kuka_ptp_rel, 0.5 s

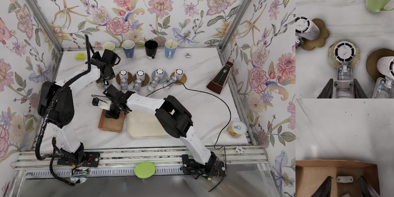R joints 60 132 100 -26 -16 -23, 246 200 32, 3 57 -82, 100 -5 0, 44. L joints -19 106 81 -42 -25 -41, 431 243 116, 48 30 -82, 49 -87 -3, 28. Camera -137 -41 878, 50 3 -87, 7 -100 0

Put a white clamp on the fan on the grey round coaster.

R: PTP_REL {A1 -0.09, A2 0.55, A3 -0.52, A4 0.37, A5 -0.16, A6 -0.21}
R: GRIP(45.4)
L: PTP_REL {A1 -0.11, A2 0.06, A3 0.38, A4 -0.28, A5 0.19, A6 0.05}
L: GRIP(0.0)
